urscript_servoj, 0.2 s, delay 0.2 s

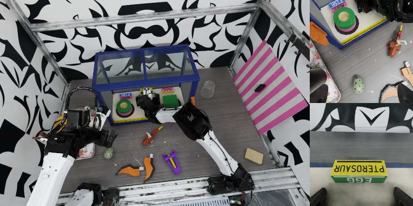R joints 41 147 98 22 36 16, 543 35 31, 93 2 -37, 3 -100 2, 95. L joints -12 55 57 -57 10 16, 237 225 219, 50 -29 -82, -50 -86 0, 94. Camera -93 30 889, 56 -4 -83, -10 -99 -3
servoj([0.7226, 2.5730, 1.7031, 0.3884, 0.6364, 0.2727]) # right
rq_move(1) # right
servoj([-0.2094, 0.9596, 0.9963, -1.0016, 0.1794, 0.2786]) # left
rq_move(2) # left

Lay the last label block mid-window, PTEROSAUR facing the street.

servoj([0.7341, 2.5078, 1.6594, 0.3895, 0.6650, 0.2855]) # right
rq_move(0) # right
rq_move(0) # left
